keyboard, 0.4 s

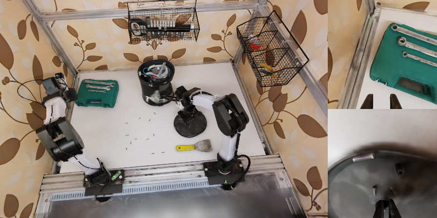R 116 930 483, 0 100 -1, 86 1 50, 6. L -523 782 573, -19 71 67, 97 1 26, 19. Camera 956, -2 86 52, 100 2 0

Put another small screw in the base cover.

R> z12 L> x1
